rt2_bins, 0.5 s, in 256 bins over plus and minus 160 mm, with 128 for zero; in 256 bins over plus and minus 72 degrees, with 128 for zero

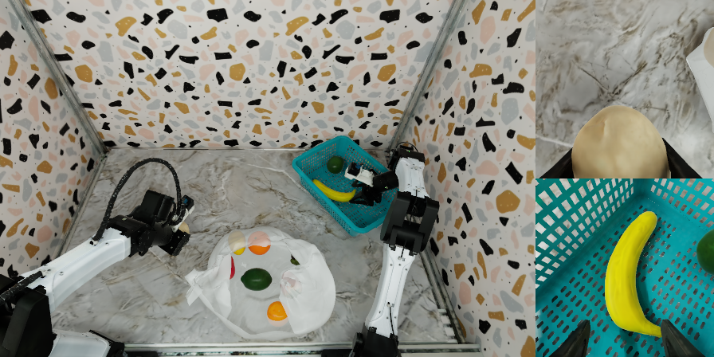R 502 -371 47, 21 61 -77, 95 -30 2, 65. L 316 189 98, 46 -13 -88, -53 -84 -15, 62. Camera -121 -55 888, 63 -2 -77, -1 -100 1

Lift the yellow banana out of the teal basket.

0 132 142 110 129 130 132 80 232 136 123 127 127 141 115
